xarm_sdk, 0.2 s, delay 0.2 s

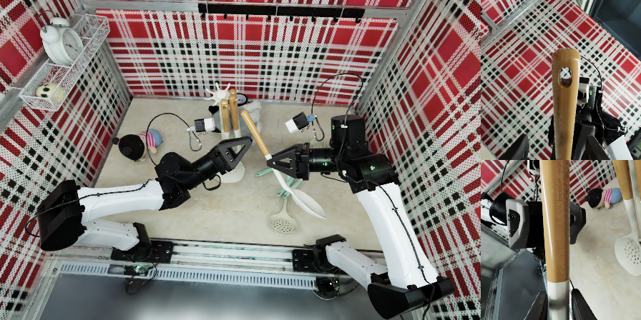R 156 -101 364, 11 95 -30, 79 -27 -55, 19. L 192 -31 390, 38 -82 43, -73 1 68, 51. Camera -196 -35 885, 56 3 -83, 6 -100 1
right.set_servo_cartesian([156.2, -101.4, 364.1, -118.7, -51.1, 16.2])
right.set_gripper_position(172)
left.set_servo_cartesian([192.0, -31.1, 389.7, 57.9, -36.6, 45.5])
left.set_gripper_position(463)

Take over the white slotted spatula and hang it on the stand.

right.set_gripper_position(0)
left.set_servo_cartesian([199.8, -47.5, 406.5, 56.1, -37.2, 46.0])
left.set_gripper_position(456)
